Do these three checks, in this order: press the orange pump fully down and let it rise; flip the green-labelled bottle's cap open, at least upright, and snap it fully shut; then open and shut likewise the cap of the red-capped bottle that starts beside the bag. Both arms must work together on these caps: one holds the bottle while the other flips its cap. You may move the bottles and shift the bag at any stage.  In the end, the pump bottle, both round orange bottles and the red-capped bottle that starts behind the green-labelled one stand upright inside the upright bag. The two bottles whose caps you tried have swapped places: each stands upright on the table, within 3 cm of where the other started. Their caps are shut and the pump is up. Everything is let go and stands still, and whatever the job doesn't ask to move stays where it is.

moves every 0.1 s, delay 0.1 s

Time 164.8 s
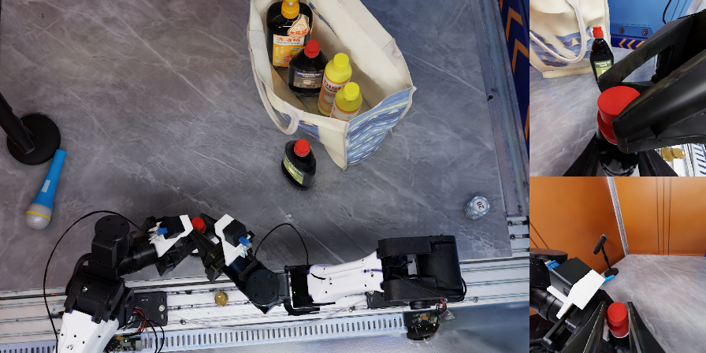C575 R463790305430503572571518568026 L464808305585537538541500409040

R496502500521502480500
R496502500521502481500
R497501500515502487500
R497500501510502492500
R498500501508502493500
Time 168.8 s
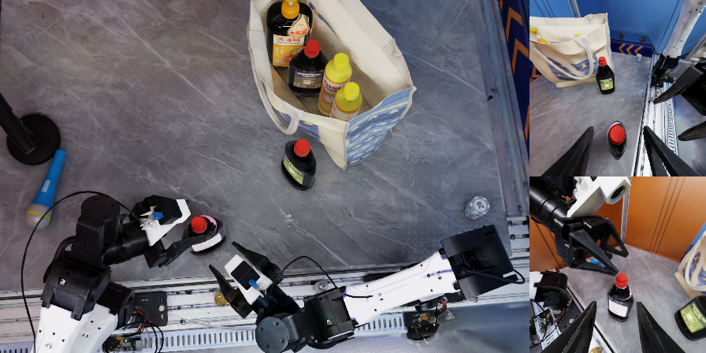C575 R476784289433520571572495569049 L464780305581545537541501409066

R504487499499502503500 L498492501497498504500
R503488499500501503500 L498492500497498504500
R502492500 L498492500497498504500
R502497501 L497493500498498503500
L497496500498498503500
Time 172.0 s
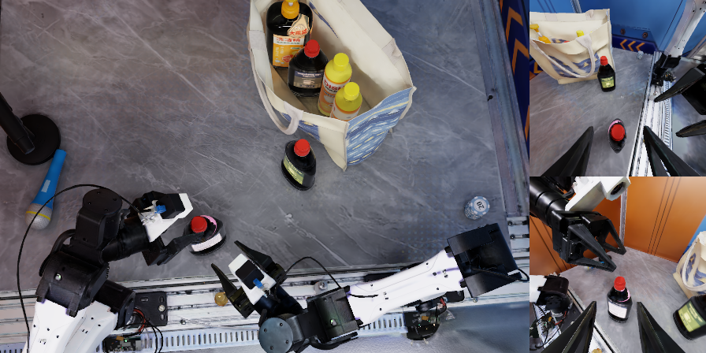C575 R478780289434519572573497568049 L464776305578550536542500409066

done
